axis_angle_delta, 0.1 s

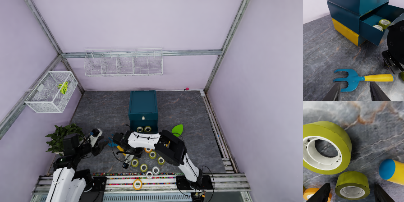R 180 46 19, 10 -6 -99, 40 92 -1, 69. L 209 221 146, 64 -58 -50, -68 -74 0, 45. Camera -115 -65 899, 64 0 -77, -1 -100 -1

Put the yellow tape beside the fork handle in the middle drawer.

right position: 0.0 0.0 0.0; gripper: 6.5
left position: 0.0 0.0 0.0; gripper: 4.6
